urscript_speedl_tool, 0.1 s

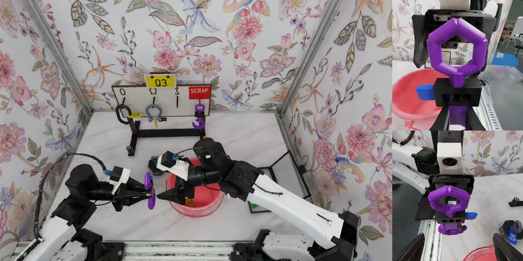R -90 565 269, -90 43 2, 5 6 100, 84. L -145 605 256, 100 4 -1, -1 -10 -99, 20. Camera 880, 1 77 64, 100 -1 0

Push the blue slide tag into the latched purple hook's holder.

speedl(in_tool([-0.002, -0.004, 0.002, 0.04, 0.00, -0.01]), a=5) # right
rq_move(26) # right
speedl(in_tool([0.000, 0.000, 0.000, 0.00, 0.00, 0.00]), a=5) # left
rq_move(255) # left
